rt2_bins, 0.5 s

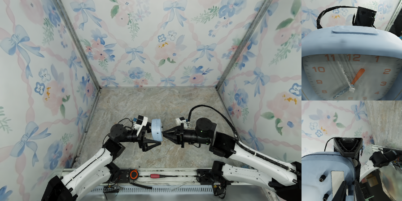R 131 5 307, 20 95 -26, -31 -19 -93, 10. L 126 41 307, -2 -99 12, -94 6 35, 90. Camera -122 73 875, 63 0 -77, 0 -100 0

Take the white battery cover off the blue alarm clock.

0 128 128 129 128 128 128 255 128 128 128 128 128 128 120
